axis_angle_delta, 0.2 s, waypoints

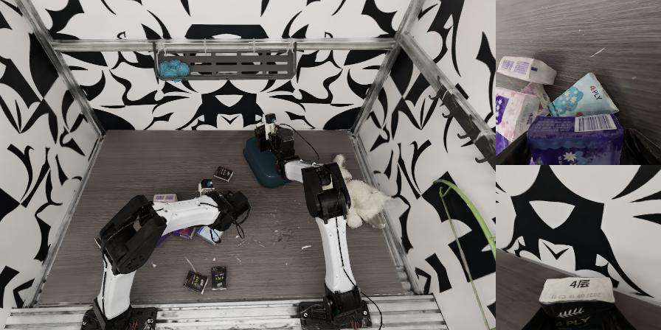R 643 -132 119, 91 37 -17, 38 -93 1, 38. L 320 107 44, 52 48 -70, 26 -87 -41, 87. Camera -117 -31 879, 61 -4 -79, -4 -100 2

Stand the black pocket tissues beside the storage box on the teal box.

right position: 0.3 -0.2 -0.5; rotation: 0.67 -0.28 -0.69 1.4; gripper: 3.2
left position: -0.2 0.4 -0.3; rotation: -0.93 0.37 -0.09 1.6; gripper: 8.7
